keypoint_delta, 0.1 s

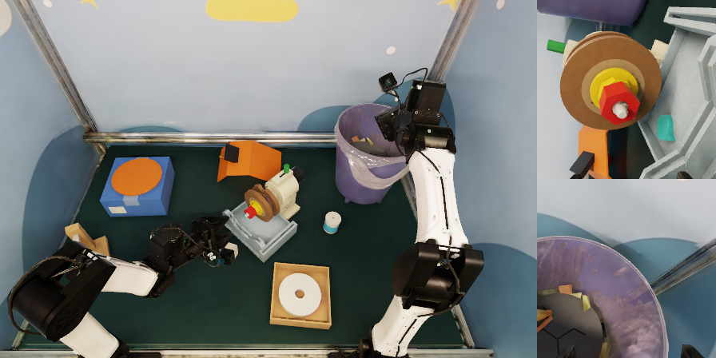R 339 499 649, 14 43 89, 85 -52 12, 60. L -107 762 462, 71 22 67, 7 92 -37, 53. Camera 882, 1 76 64, 100 -2 0

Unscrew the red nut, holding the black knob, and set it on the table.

R491486482494505497501500501 L523525508496471528500452492
